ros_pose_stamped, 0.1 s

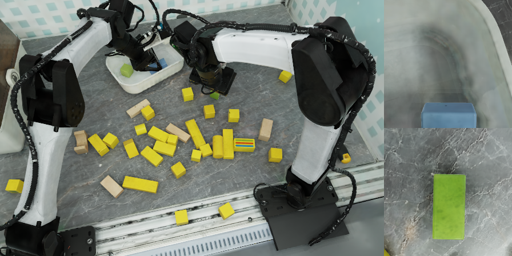R 343 -169 89, 33 -26 -91, -61 -79 0, 67. L 482 -16 53, 5 -57 -82, -99 -16 5, 27. Camera -117 -3 701, 47 -10 -88, -21 -98 0
right_pose: {position: {x: 0.3425, y: -0.1693, z: 0.0894}, orientation: {x: 0.924, y: -0.317, z: 0.204, w: 0.069}}
right_gripper: {position: 0.0668}
left_pose: {position: {x: 0.4818, y: -0.0162, z: 0.0532}, orientation: {x: 0.730, y: -0.614, z: 0.214, w: 0.211}}
left_gripper: {position: 0.0273}

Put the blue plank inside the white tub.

right_pose: {position: {x: 0.3426, y: -0.1694, z: 0.0894}, orientation: {x: 0.924, y: -0.317, z: 0.204, w: 0.069}}
right_gripper: {position: 0.0663}
left_pose: {position: {x: 0.4927, y: -0.0203, z: 0.0337}, orientation: {x: 0.729, y: -0.617, z: 0.224, w: 0.194}}
left_gripper: {position: 0.0000}
